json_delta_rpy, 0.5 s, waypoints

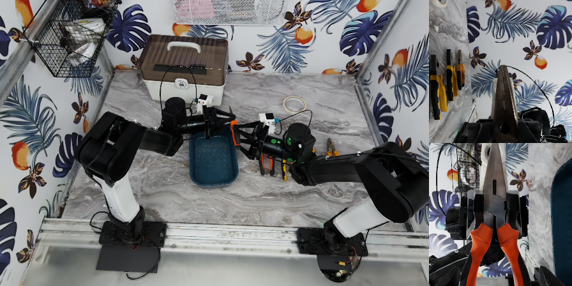R 263 -6 185, 34 94 -5, -4 -3 -100, 68. L 324 12 186, 23 -97 -4, 3 -4 100, 18. Camera -183 35 834, 54 3 -84, 4 -100 -1

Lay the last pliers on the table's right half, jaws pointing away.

{"right": {"position": {"x": 2.8, "y": -0.7, "z": 1.9}, "rotation": {"roll": 0.2, "pitch": -0.5, "yaw": -0.9}, "grip": 0.14}, "left": {"position": {"x": 0.2, "y": 0.0, "z": -0.5}, "rotation": {"roll": 0.1, "pitch": -0.2, "yaw": 0.0}, "grip": 0.00}}
